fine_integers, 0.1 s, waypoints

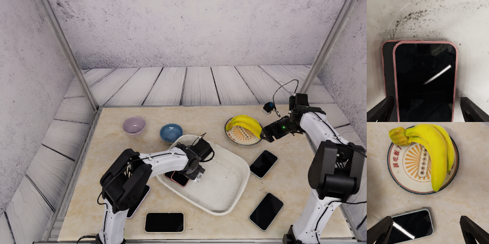R 456 -324 133, 41 26 -87, 52 -86 -1, 87. L 329 50 35, 40 8 -91, -46 -84 -28, 87. Camera -146 37 885, 66 2 -75, 1 -100 -2
45649,-32386,13326,-28043,-7765,-7281,8667,32919,4966,3533,-27932,7864,-5437,8673

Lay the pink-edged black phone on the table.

45653,-32344,13400,-28082,-7753,-7203,8716,32694,5198,3098,-27911,8003,-5219,8720
